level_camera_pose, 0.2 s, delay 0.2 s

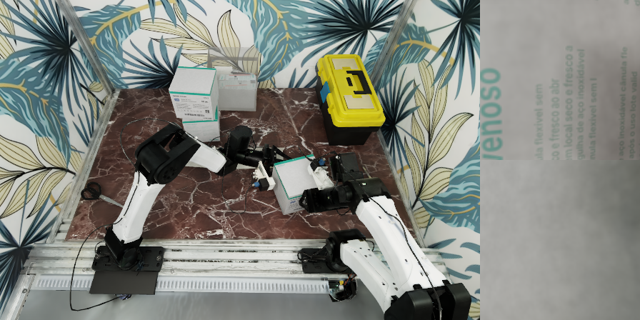R 205 744 352, -33 89 32, 93 25 25, 56. L 146 755 491, 97 21 -11, -22 97 -6, 55. Camera 832, -1 83 56, 100 1 0
R551686338467589532593525525056 L537689373597521489478597494055

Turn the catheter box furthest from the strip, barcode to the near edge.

R548683343475584548596527502055 L541692369589521461476597496055
